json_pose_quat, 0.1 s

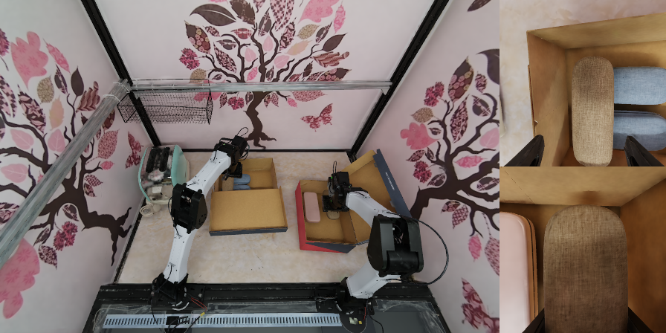R 367 -325 57, 34 -12 -93, -2 -99 12, 54. L 480 160 131, 34 21 -92, 4 -98 -20, 70. Camera -102 31 887, 64 2 -77, 4 -100 0
{"right": {"position": [0.367, -0.325, 0.057], "rotation": [0.059, 0.983, 0.001, 0.172], "gripper": 0.054}, "left": {"position": [0.480, 0.160, 0.131], "rotation": [0.105, -0.980, -0.003, -0.172], "gripper": 0.070}}

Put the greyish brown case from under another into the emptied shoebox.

{"right": {"position": [0.370, -0.321, 0.040], "rotation": [0.049, 0.983, 0.003, 0.177], "gripper": 0.047}, "left": {"gripper": 0.071}}
